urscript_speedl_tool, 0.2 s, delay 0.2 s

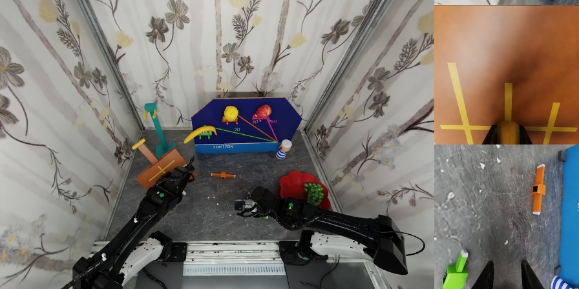R 163 788 309, -33 78 53, -1 -57 82, 28. L -206 709 375, -34 62 71, 56 74 -38, 22. Camera 912, 1 78 63, 100 -1 0

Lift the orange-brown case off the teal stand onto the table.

speedl(in_tool([0.000, 0.000, 0.000, 0.00, 0.00, 0.00]), a=5) # right
rq_move(183) # right
speedl(in_tool([-0.010, 0.090, -0.019, -0.44, -0.38, -0.38]), a=5) # left
rq_move(255) # left
